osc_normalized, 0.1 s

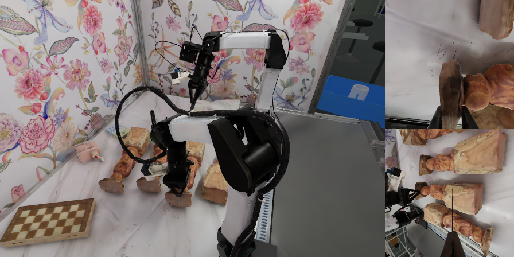R 282 -149 232, 9 60 -79, 5 -80 -60, 2. L 216 176 88, -3 6 -100, 14 -99 -6, 24. Camera 11 595 675, 28 -75 -59, -94 -34 -1

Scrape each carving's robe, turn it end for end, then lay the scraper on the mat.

[0.051, -0.078, 0.003, -0.022, 0.003, -0.025, 1.00, 0.006, 0.086, -0.001, -0.003, -0.001, -0.005, 1.00]
